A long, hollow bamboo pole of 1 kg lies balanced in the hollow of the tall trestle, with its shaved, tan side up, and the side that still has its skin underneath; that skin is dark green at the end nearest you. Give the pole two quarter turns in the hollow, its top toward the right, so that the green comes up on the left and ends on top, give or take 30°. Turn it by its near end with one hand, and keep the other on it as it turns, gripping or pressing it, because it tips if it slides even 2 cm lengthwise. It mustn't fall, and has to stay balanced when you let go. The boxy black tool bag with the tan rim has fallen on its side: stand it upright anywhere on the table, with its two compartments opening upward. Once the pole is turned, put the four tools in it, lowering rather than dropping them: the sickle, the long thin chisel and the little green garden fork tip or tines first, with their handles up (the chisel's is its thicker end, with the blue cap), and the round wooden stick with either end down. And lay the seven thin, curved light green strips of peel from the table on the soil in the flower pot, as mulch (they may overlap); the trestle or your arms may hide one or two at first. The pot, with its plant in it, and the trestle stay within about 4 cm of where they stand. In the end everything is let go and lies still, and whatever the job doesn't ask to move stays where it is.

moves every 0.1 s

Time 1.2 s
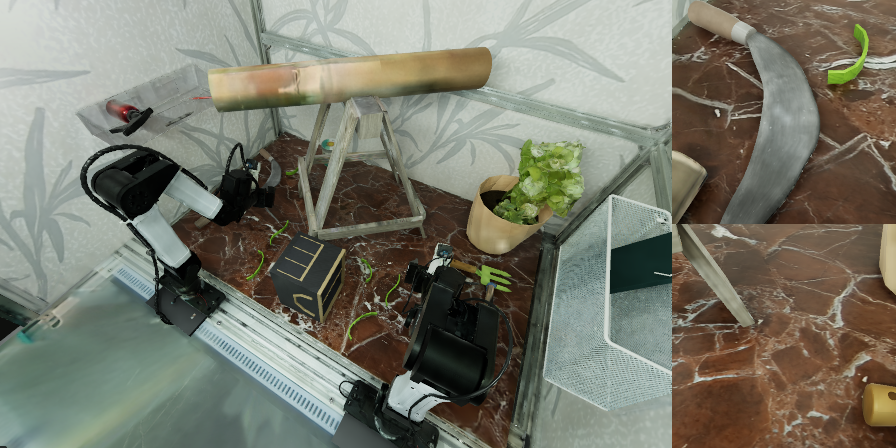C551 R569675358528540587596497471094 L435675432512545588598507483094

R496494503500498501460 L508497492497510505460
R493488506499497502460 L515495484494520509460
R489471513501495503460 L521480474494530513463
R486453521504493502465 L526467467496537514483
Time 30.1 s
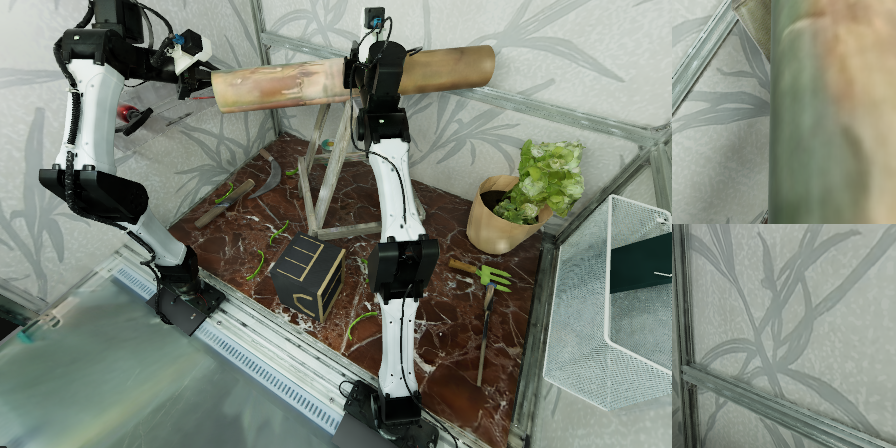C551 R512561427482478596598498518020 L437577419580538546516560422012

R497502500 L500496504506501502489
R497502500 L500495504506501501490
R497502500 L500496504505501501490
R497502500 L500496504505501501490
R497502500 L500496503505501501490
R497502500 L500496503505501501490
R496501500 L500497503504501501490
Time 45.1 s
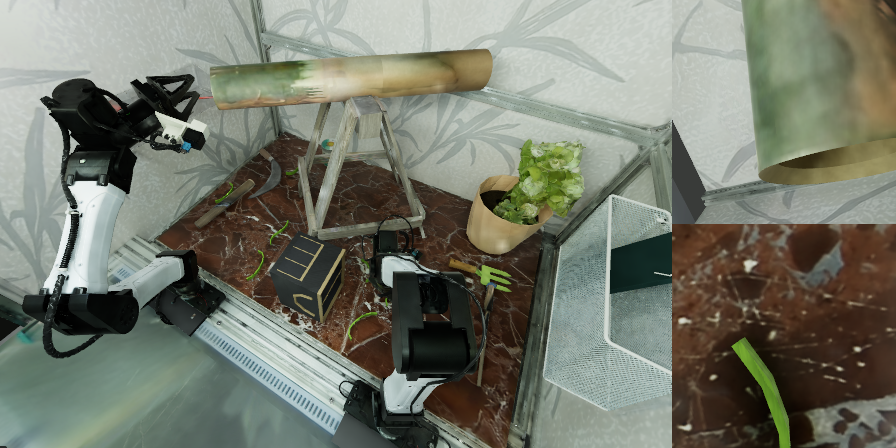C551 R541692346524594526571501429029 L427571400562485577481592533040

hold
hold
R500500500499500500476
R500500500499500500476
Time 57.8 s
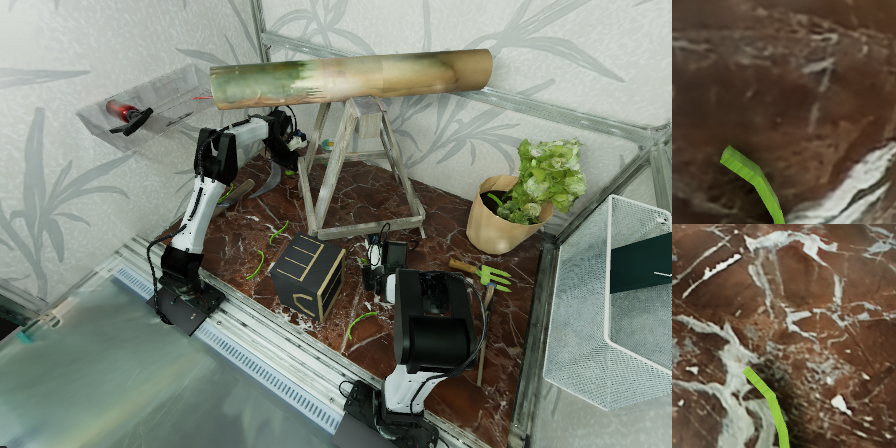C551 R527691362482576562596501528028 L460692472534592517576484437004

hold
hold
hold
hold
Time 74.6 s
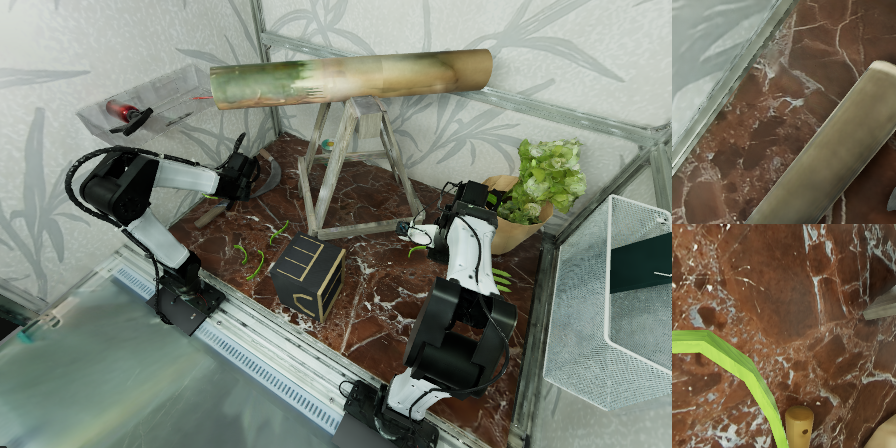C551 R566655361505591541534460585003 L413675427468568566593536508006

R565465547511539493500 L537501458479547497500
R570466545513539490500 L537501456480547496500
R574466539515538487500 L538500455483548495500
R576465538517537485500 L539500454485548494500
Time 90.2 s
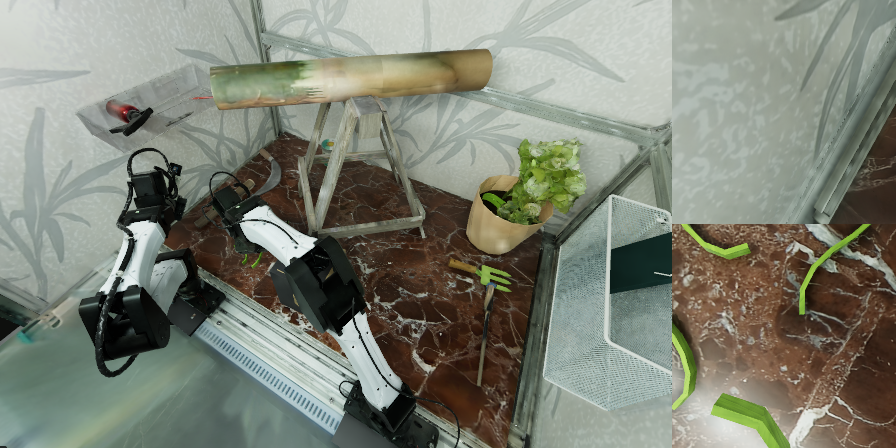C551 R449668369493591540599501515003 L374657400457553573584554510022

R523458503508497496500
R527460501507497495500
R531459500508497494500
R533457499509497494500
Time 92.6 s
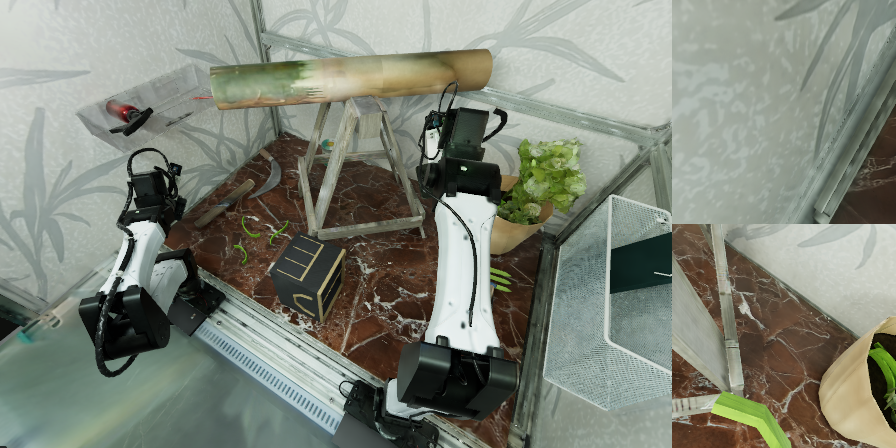C551 R560605372526562574592462500003 L374657400457553573584554510022

R569517545493491478500
R568521543493490478500
R568524541492490480500
R569529539491490481500
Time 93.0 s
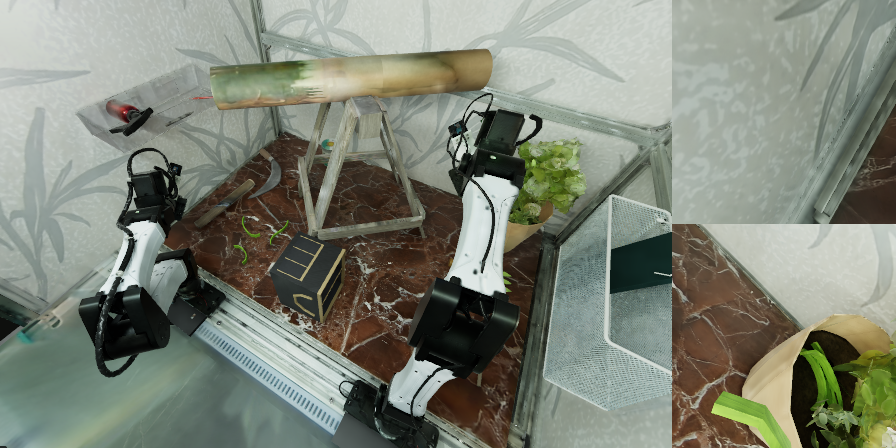C551 R583615382535565568583446510003 L374657400457553573584554510022

R566532537491491484500
R563534534491491486500
R555535530492492489500
R549534528493493492500
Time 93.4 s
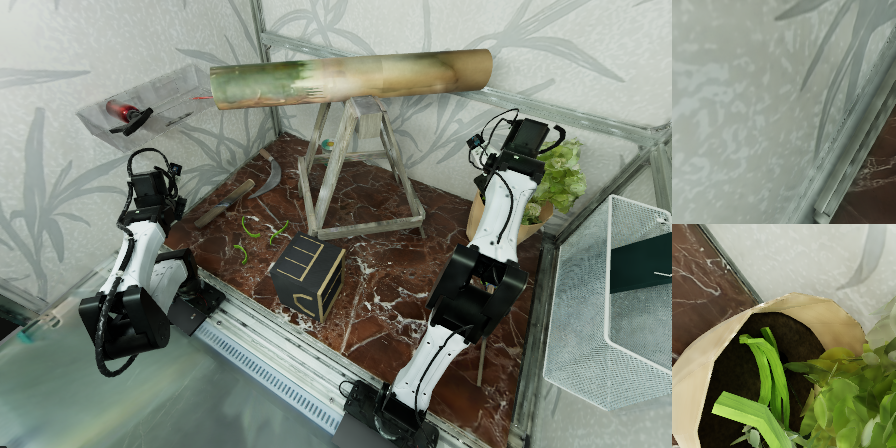C551 R604626390539568562575438520003 L374657400457553573584554510022

R538531525494495496500
R530530524495496499500
R518532520495497502500
R510535516494498505500
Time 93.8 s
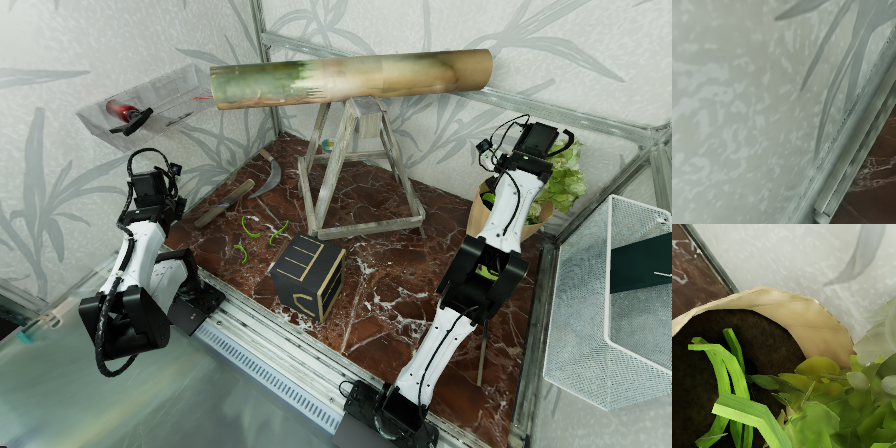C551 R613631395541568561573435524003 L374657400457553573584554510022

R505538512494498506500
R504539510494498507500
R503541508493498507500
R503540508493499507500
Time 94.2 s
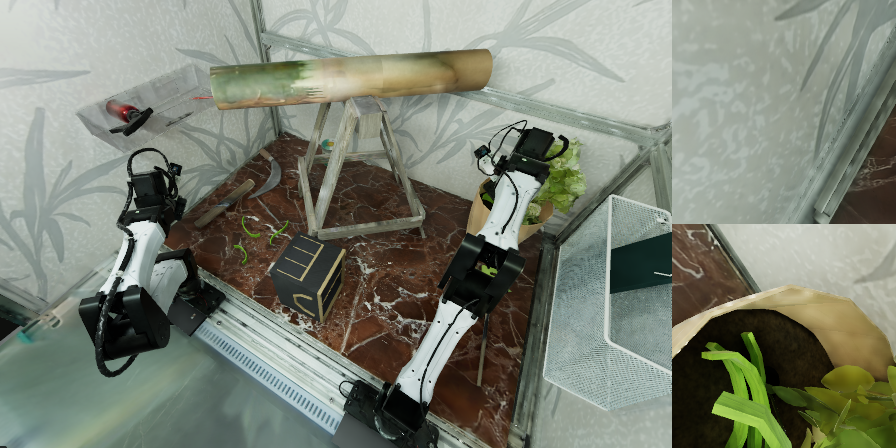C551 R615640397538573557575440527003 L374657400457553573584554510022

R503537509494499506500
R503535509495499505500
R502527507497499504500
R501522505497499504500
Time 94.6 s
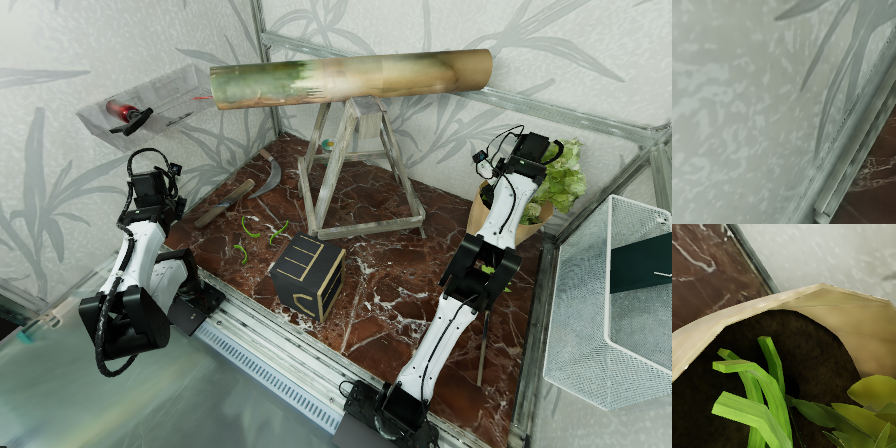C551 R616645399536576554577443530003 L374657400457553573584554510022

R500517505498499503500
R500517505499499503500
R500519504498499503500
R500519504498499503500
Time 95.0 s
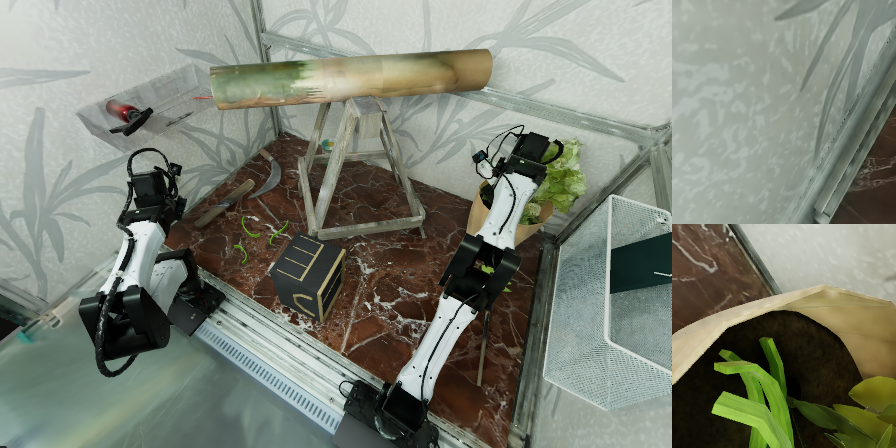C551 R616646399535577554577443530003 L374657400457553573584554510022

R500516504499499503500
R500512503
R500504502
R501498501
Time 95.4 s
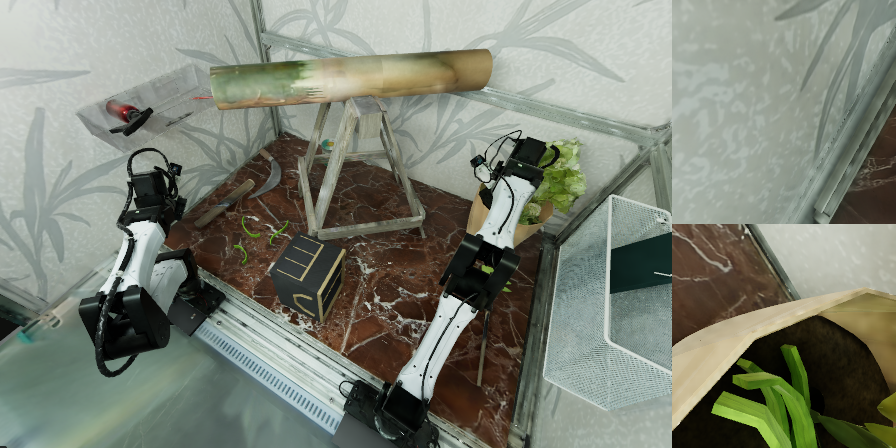C551 R615650399533578553578446532003 L374657400457553573584554510022

R501497501
R501497501
hold
hold
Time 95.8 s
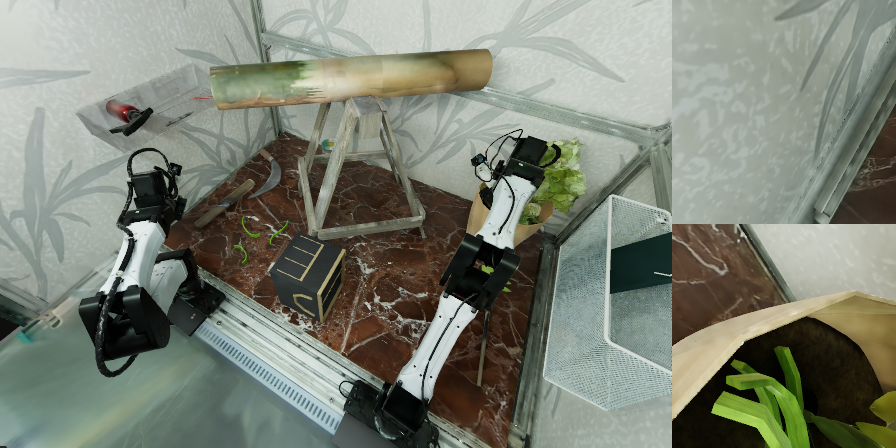C551 R616649400533578554578445531003 L374657400457553573584554510022

hold
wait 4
R500500500499500500516
R500501500499500500516
R500501500499500500510
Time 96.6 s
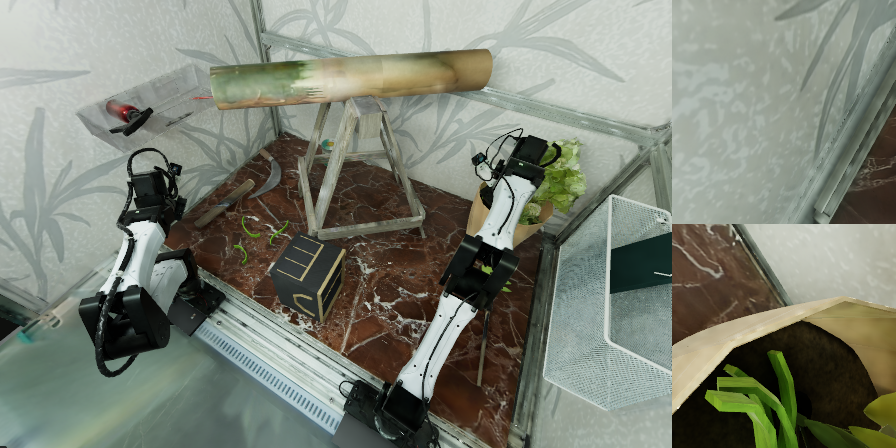C551 R616649400533577554578445531018 L374657400457553573584554510022

R499502498
R499489498503501498500
R498475499506501495500
R488456495509501495500
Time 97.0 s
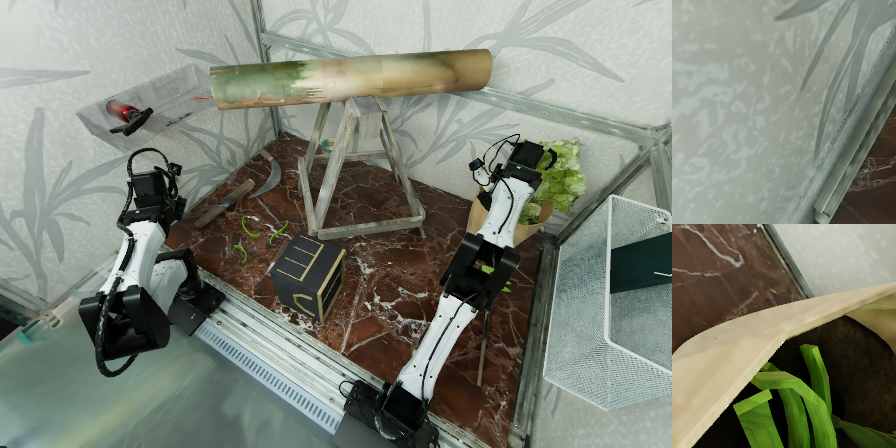C551 R615654399531580551579448533018 L374657400457553573584554510022

R481426493515502493500
R465407489517503496500
R449403488517504500500
R437413488514503505500
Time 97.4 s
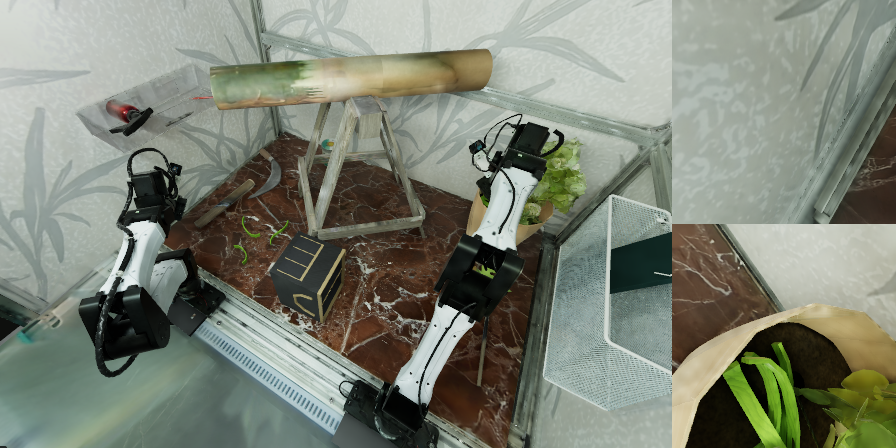C551 R605631396533572560579443525018 L374657400457553573584554510022

R431430483509503510500
R430442477506504513500
R430443474505504515500
R428441468506504515500
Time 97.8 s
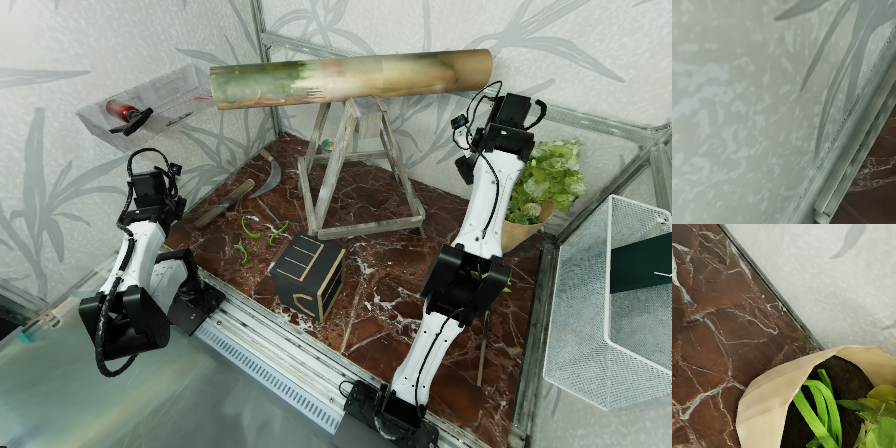C551 R584616393525573564585452521018 L374657400457553573584554510022

R427439464506503514500
R424446458505502515500
R424450456504501515500
R424460455502500515500
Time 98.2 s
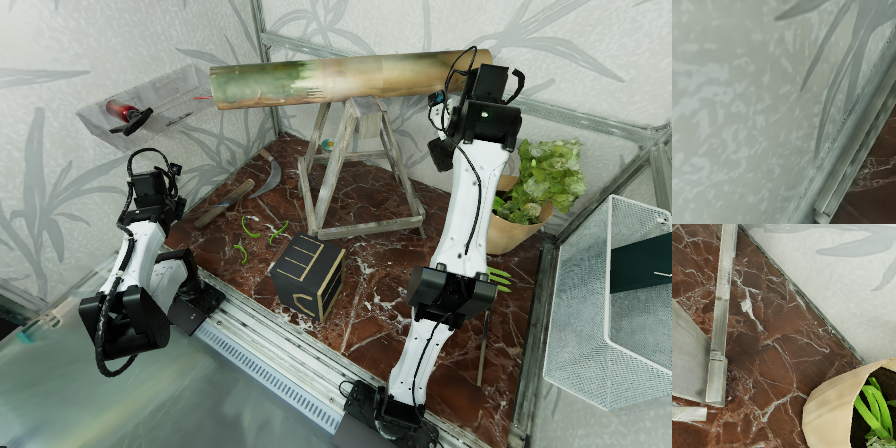C551 R560600384515572567591463520018 L374657400457553573584554510022

R425466455501499515500
R423477460499497513500
R422484464498495511500
R423496477498493508500
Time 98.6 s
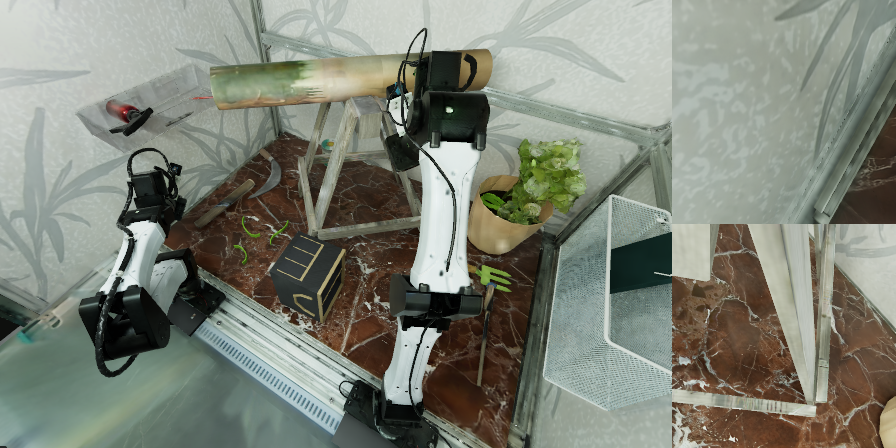C551 R533595375499575566592475529018 L374657400457553573584554510022

R428504487498492505500
R433517498497492502500
R435521509499492501500
R436527512499494501500
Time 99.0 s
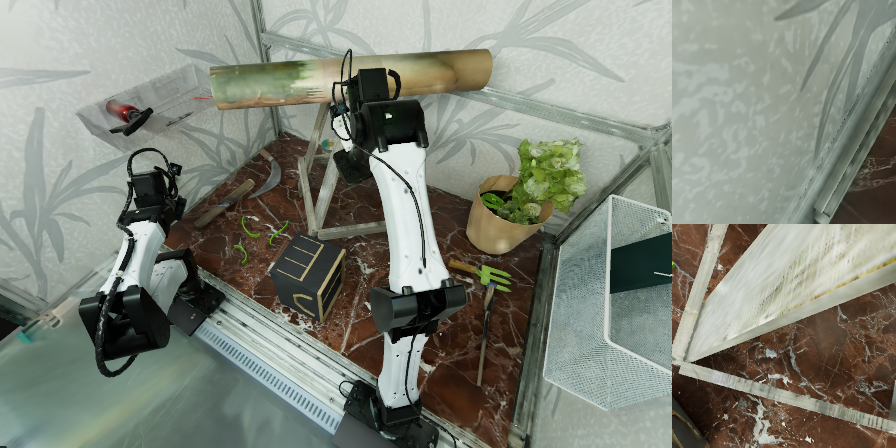C551 R508605372488582556587482545018 L374657400457553573584554510022

R436529514500495501500
R436534514499497502500
R436541516497499502500
R436547514496501502500
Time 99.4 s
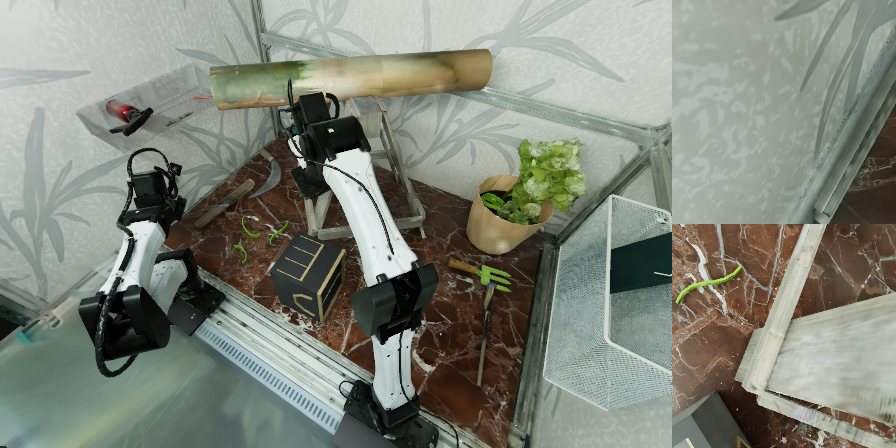C551 R486619373483586549583486553018 L374657400457553573584554510022

R436550512495503503500
R436549507495505503500
R436548505495506504500
R437549502495508504500
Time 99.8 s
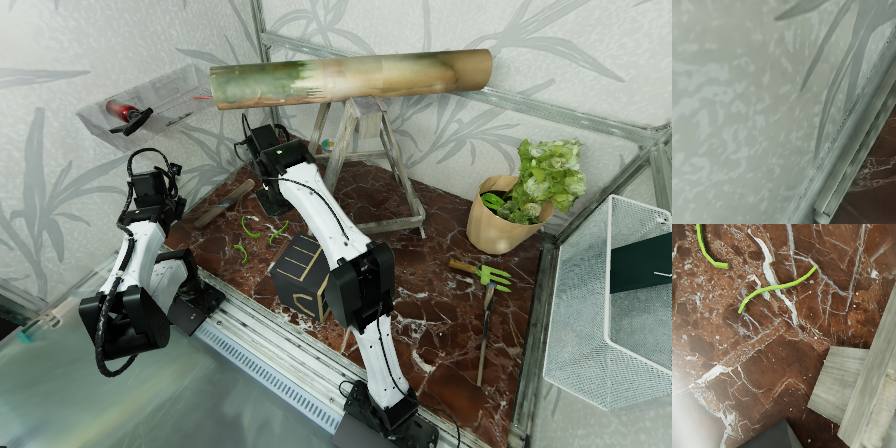C551 R467635373482590540583492555018 L374657400457553573584554510022

R437549500496509504500
R439547499497510505500
R440546498498510505500
R447544498499509505500
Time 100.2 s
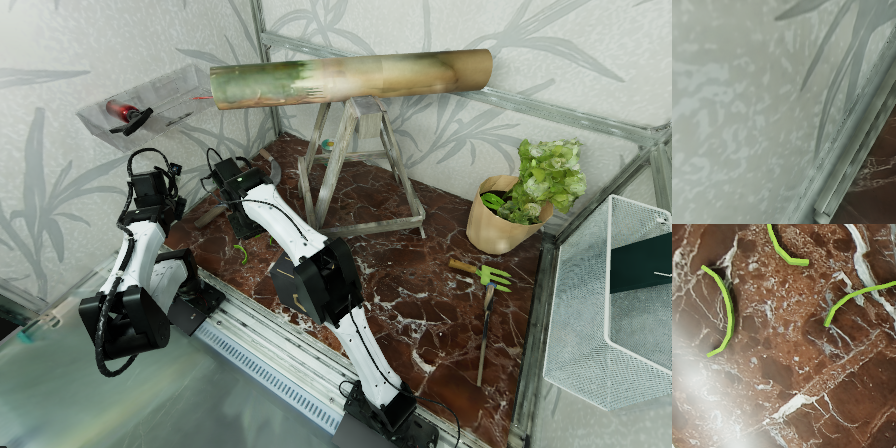C551 R444658369483594530586499550018 L374657400457553573584554510022

R454542499500509504500
R468535501501506502500
R477528504502504501500
R488513507503502501500
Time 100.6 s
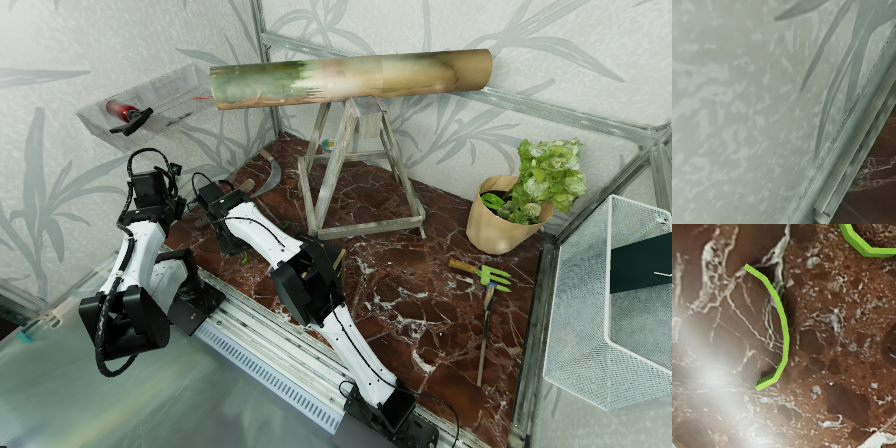C551 R435671366484595527588502547018 L374657400457553573584554510022

R493501508504502501500
R495494507505501501500
R496492506505501501500
R497495505504501500500
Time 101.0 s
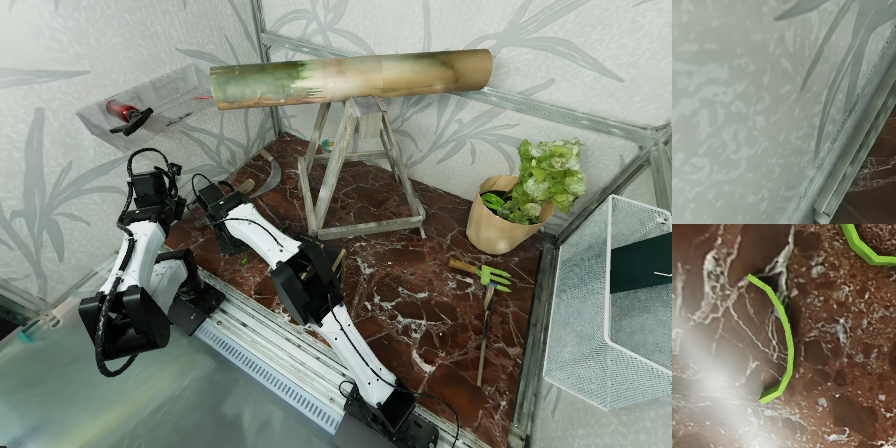C551 R434673367483595527588502547018 L374657400457553573584554510022

R498495504504501500500
R498495503503501500500
R498497502
R499497501
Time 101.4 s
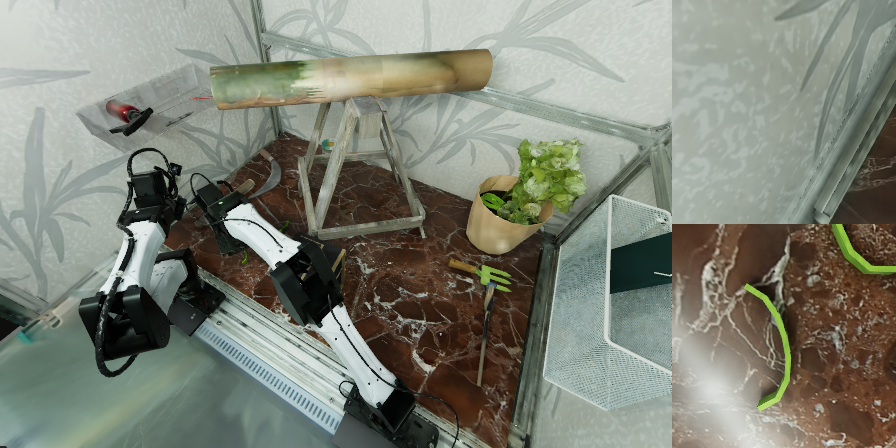C551 R434672368484594530589501546018 L374657400457553573584554510022

R499498501
hold
hold
hold
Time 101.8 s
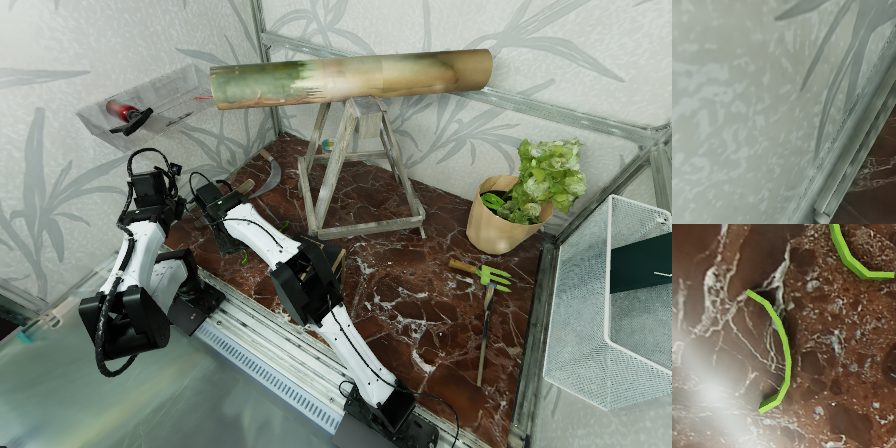C551 R433671369484594531589501546018 L374657400457553573584554510022

hold
hold
R498508504500500500512
R495516509501501501512
R493527513501502501506
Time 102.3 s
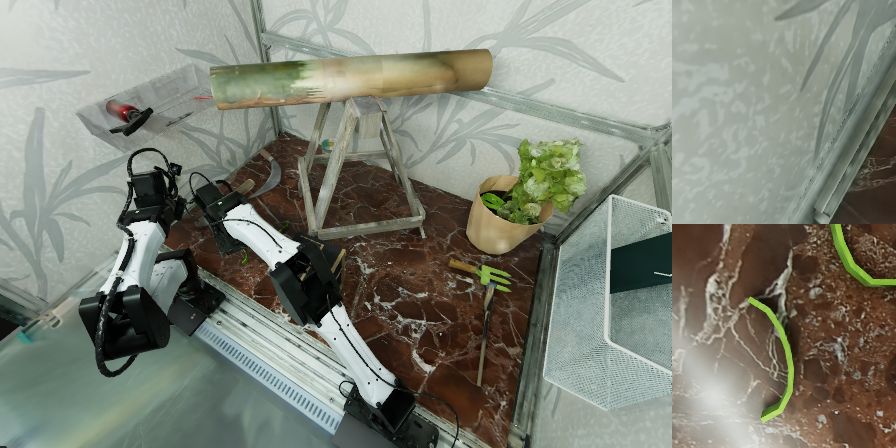C551 R432673370483593531589501545029 L374657400457553573584554510022

R494536516
R495538515
R497534515
R497526513
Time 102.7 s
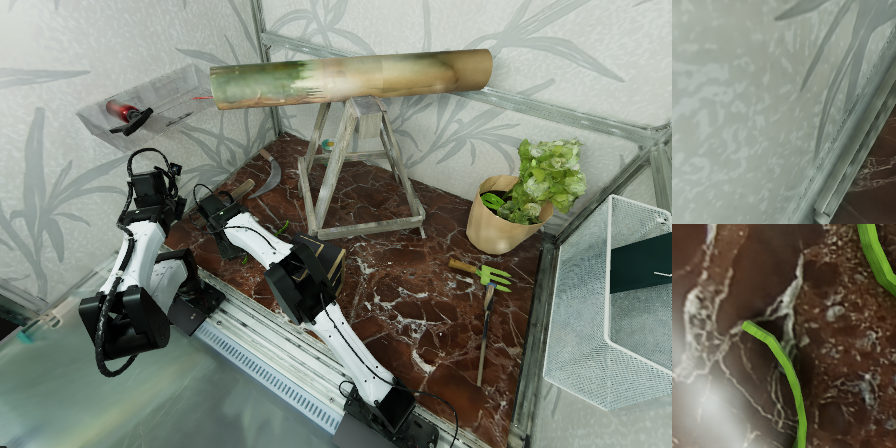C551 R430685372484594531589501545029 L374657400457553573584554510022

R499522512
R501520510500501500500
R503520507
R504515505
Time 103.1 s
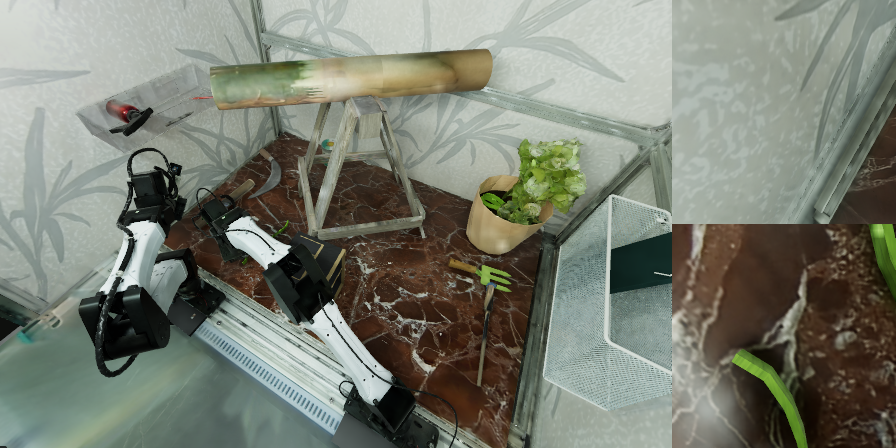C551 R429690374483593531589501545029 L374657400457553573584554510022

R504509504
R504504504
R505504503
R505504503
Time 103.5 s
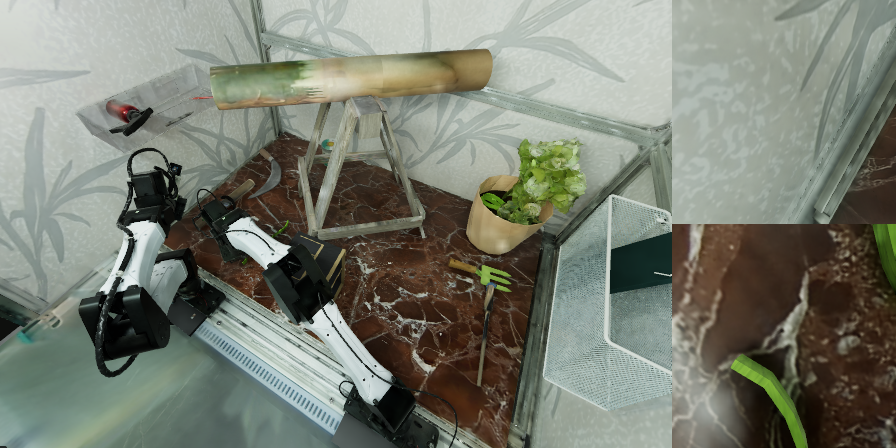C551 R429690374483593532589501545029 L374657400457553573584554510022

R505504503
R505505502
R504505500
R502505498
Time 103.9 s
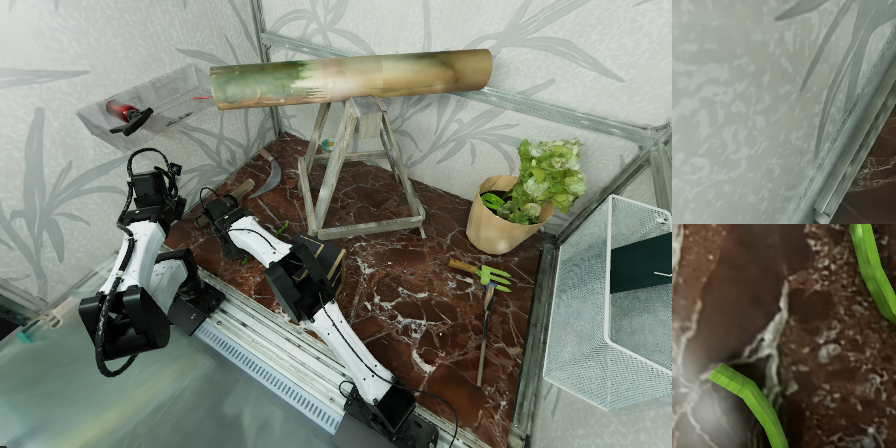C551 R430690376483593532590501544029 L374657400457553573584554510022

R501504497
hold
hold
hold
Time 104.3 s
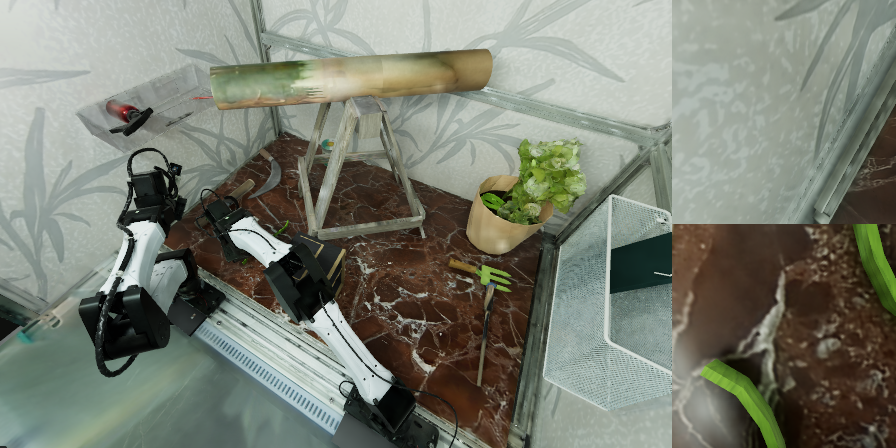C551 R430692375484594531590501544029 L374657400457553573584554510022

R499499499499499500476
R499499500499499500476
R499499500499499500489
hold
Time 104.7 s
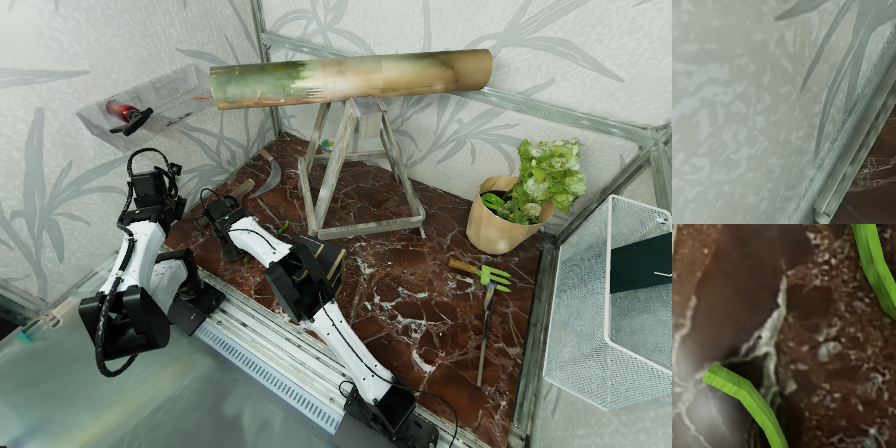C551 R430691375484593532590501544003 L374657400457553573584554510022

hold
hold
hold
hold
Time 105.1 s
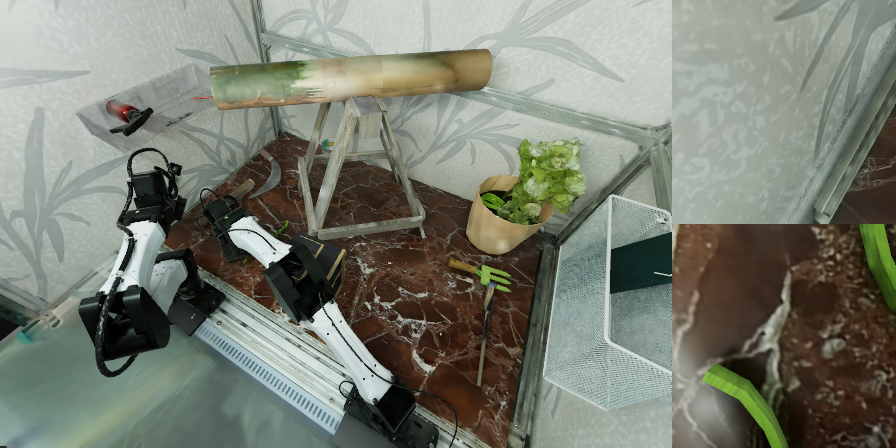C551 R430691375484594531590501544003 L374657400457553573584554510022

hold
hold
R504490498500499499500
R508481497499498498500
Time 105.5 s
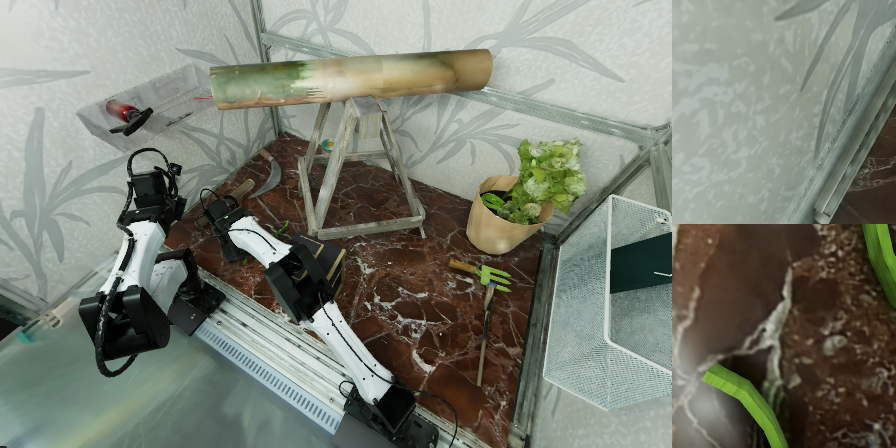C551 R430691375484594530589501545003 L374657400457553573584554510022

R515462497500495499500
R520445498501494501500
R531426498502492502500
R538408498504490504500
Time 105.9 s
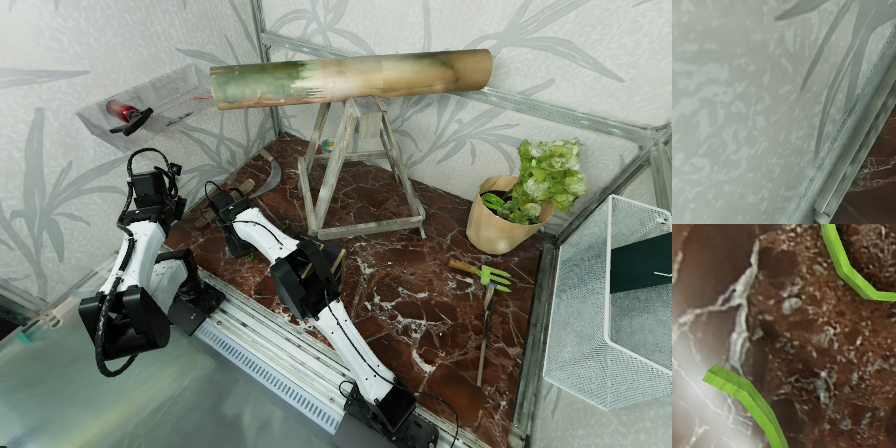C551 R437682374485595527587500550003 L374657400457553573584554510022

R543405496506489504500
R546413492506489503500
R548428487505489502500
R549440485504489501500
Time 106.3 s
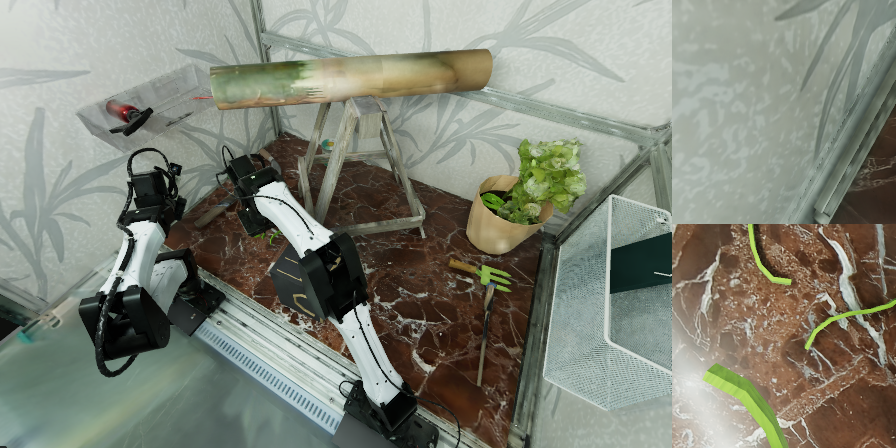C551 R452657375479593531582500557003 L374657400457553573584554510022

R547450484504490500500
R543454486504491501500
R539460485505492501500
R536464485505492501500
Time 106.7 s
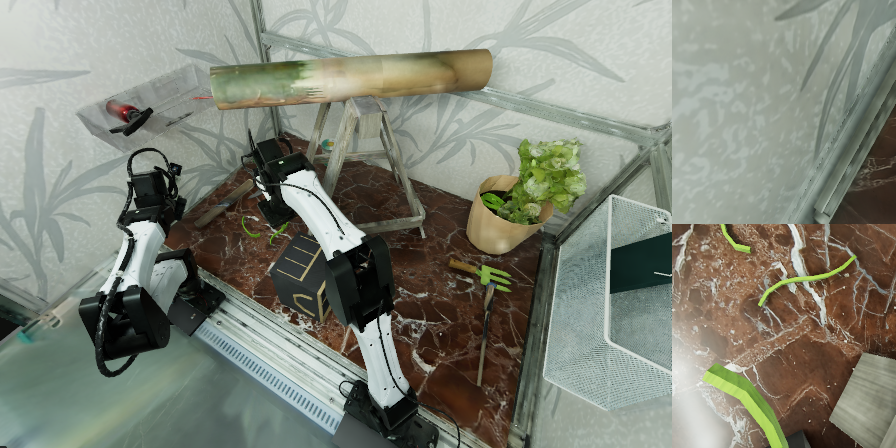C551 R464646373477592532579498562003 L374657400457553573584554510022

R541466483505491500500
R545465484506490500500
R557465482508488498500
R565466480509487497500
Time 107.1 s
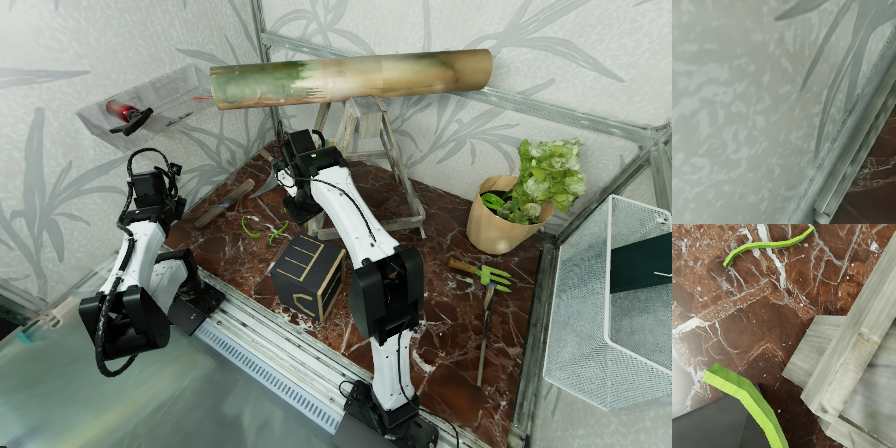C551 R482638370477591534574494567003 L374657400457553573584554510022

R572470479510487495500
R575473480511487494500
R575481483512489492500
R573486486512490491500
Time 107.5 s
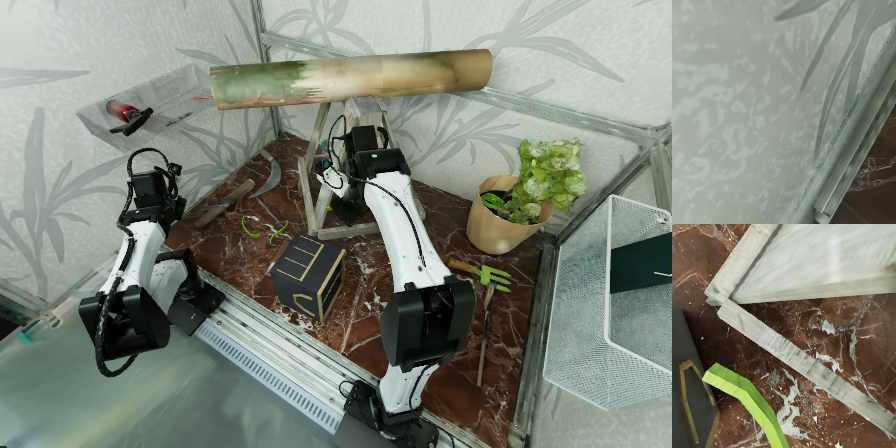C551 R510632366481590540569483570003 L374657400457553573584554510022

R574490493512492489500
R575490500514494487500
R577490507514497486500
R577489511514500485500
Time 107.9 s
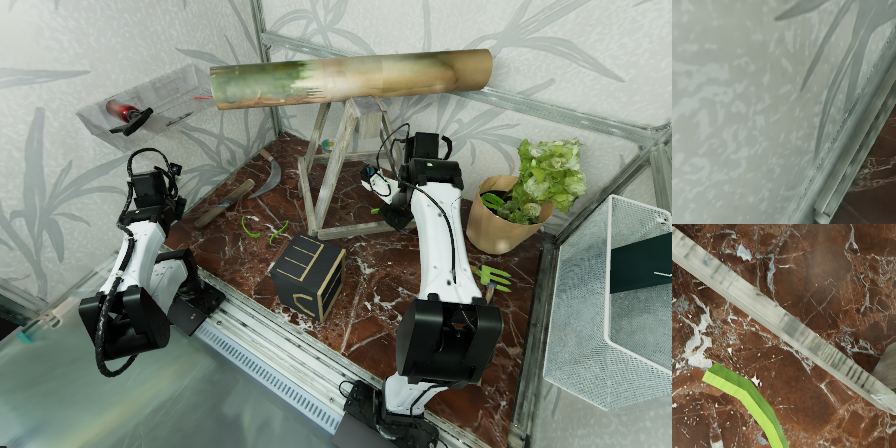C551 R537632367492588547567470568003 L374657400457553573584554510022

R576486518514503484500
R577488522512506483500
R578491527510509482500
R580490530510511482500
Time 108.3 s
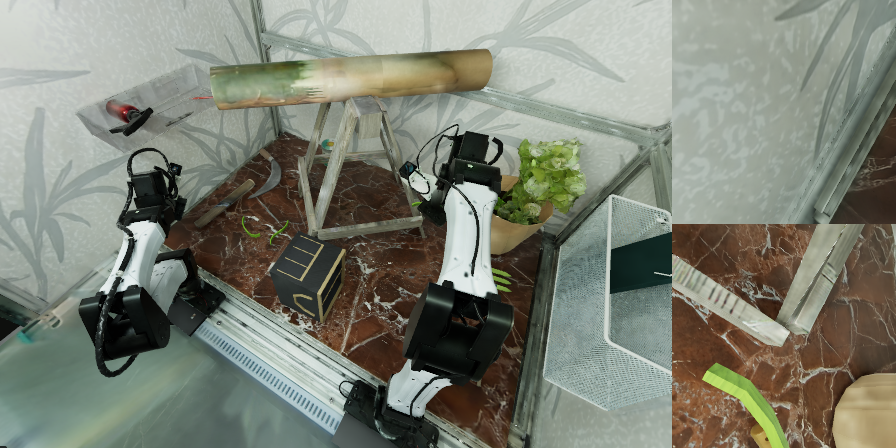C551 R562631373508584554567456559003 L374657400457553573584554510022

R582489530510512482500
R584486529510513482500
R583486528509514483500
R581488527508514484500
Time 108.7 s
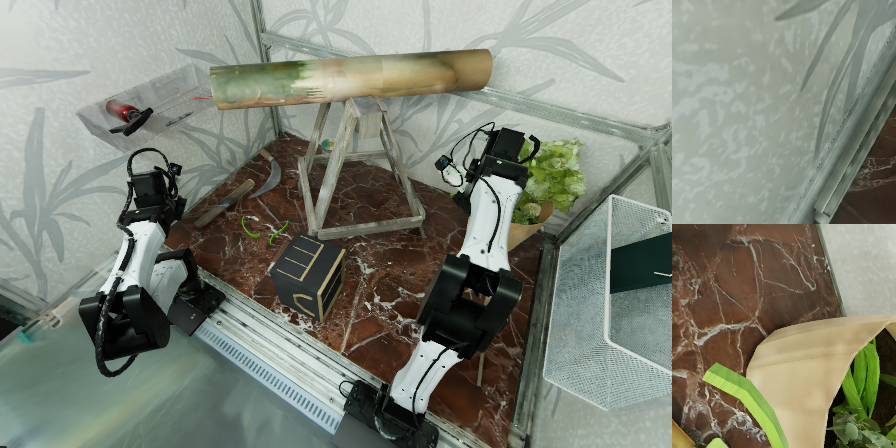C551 R588632382527578556567443547003 L374657400457553573584554510022

R574492524506513486500
R568496521505512488500
R557501519503510491500
R548505518501508494500
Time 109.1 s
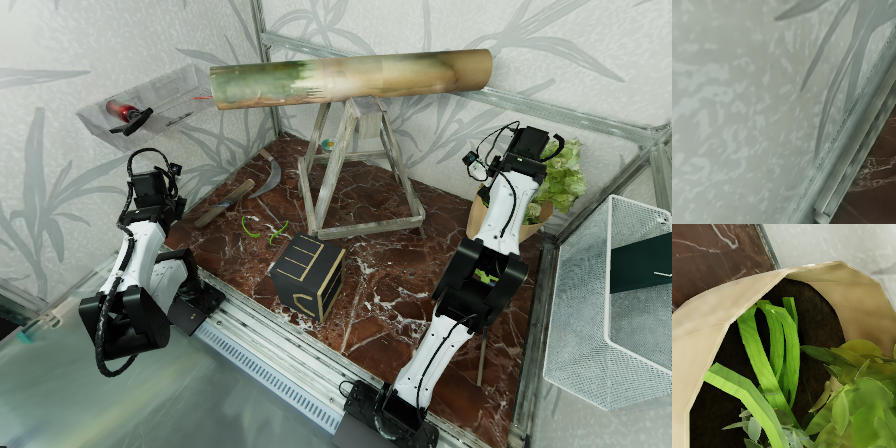C551 R609635389540574554566436539003 L374657400457553573584554510022

R533511515499505498500
R520518511497503501500
R509523504495502503500
R504523502495501503500
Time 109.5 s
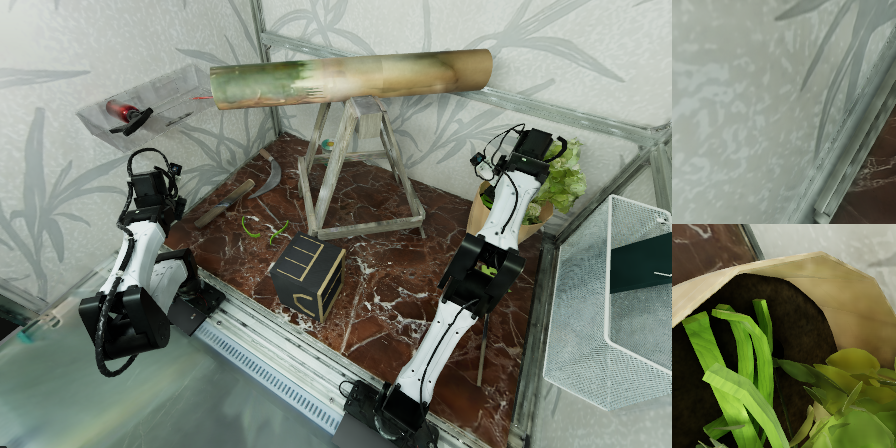C551 R615641394541576551568438539003 L374657400457553573584554510022

R503522500495501503500
R504520500495501503500
R505516502496501502500
R506513502497502502500
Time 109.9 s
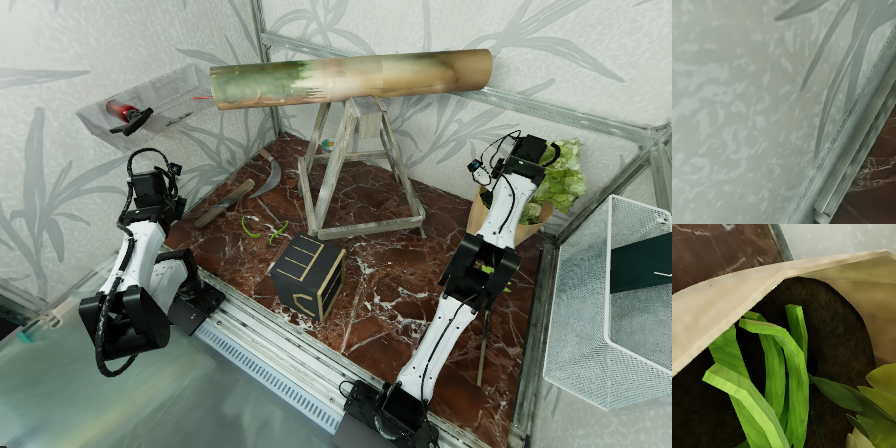C551 R616648396538580547570442542003 L374657400457553573584554510022

R504508500
R502503498
R501499496
R502497497
